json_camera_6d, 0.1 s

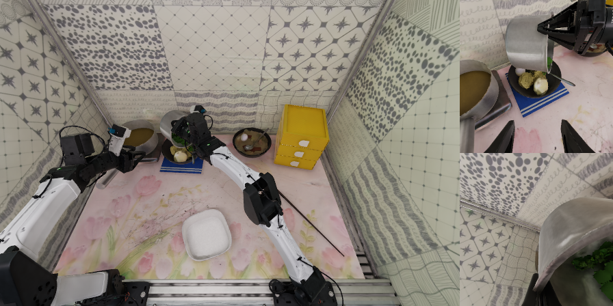R -230 -122 804, -72 -44 55, 40 38 83, 5. L -338 -4 707, 44 -28 85, 86 38 -33, 50. Camera 800, 1 -63 -78
{"right": {"position": [-0.230, -0.122, 0.804], "rotation": [0.570, -0.816, 0.096, 0.404, 0.380, 0.832], "gripper": 0.005}, "left": {"position": [-0.338, -0.004, 0.707], "rotation": [0.236, -0.880, -0.411, 0.864, 0.384, -0.325], "gripper": 0.050}}

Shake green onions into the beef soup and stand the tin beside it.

{"right": {"position": [-0.196, -0.120, 0.794], "rotation": [0.591, -0.805, 0.063, 0.517, 0.437, 0.736], "gripper": 0.000}, "left": {"position": [-0.338, -0.004, 0.707], "rotation": [0.236, -0.880, -0.411, 0.864, 0.384, -0.325], "gripper": 0.050}}
